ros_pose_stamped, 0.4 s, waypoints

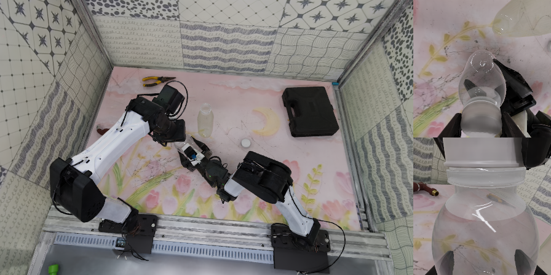R 295 128 82, 73 68 -3, 66 -69 29, 62. L 276 151 176, 19 -21 -96, 6 -97 23, 40. Camera -98 26 920, 46 3 -89, 8 -100 1
right_pose: {position: {x: 0.2948, y: 0.1281, z: 0.0816}, orientation: {x: -0.621, y: -0.359, z: -0.678, w: 0.159}}
right_gripper: {position: 0.0616}
left_pose: {position: {x: 0.2762, y: 0.1507, z: 0.1763}, orientation: {x: 0.989, y: 0.039, z: 0.091, w: 0.112}}
left_gripper: {position: 0.0395}

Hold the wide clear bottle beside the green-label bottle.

right_pose: {position: {x: 0.2932, y: 0.1307, z: 0.0864}, orientation: {x: -0.616, y: -0.360, z: -0.680, w: 0.166}}
right_gripper: {position: 0.0213}
left_pose: {position: {x: 0.2784, y: 0.1485, z: 0.1775}, orientation: {x: 0.984, y: -0.098, z: 0.111, w: 0.104}}
left_gripper: {position: 0.0356}
